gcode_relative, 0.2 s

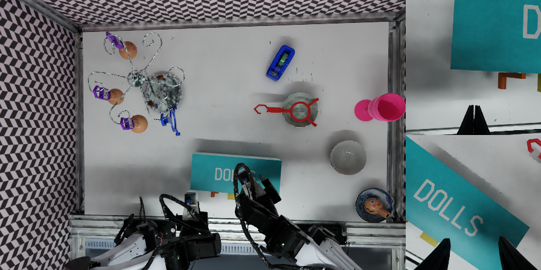R 205 -71 153, 44 20 -88, 54 -84 8, 56. L 116 114 95, 47 -8 -88, -3 -100 7, 0. Camera 377 -4 1071, -2 10 -99, -1 -100 -10

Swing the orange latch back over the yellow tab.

T1 G91 G1 X44.8 Y-28.9 Z-7.7 A-1.8 B2.1 C10.7 S56.1
T2 G91 G1 X-11.4 Y-17.0 Z-16.2 A3.9 B-2.8 C-3.7 S0.0
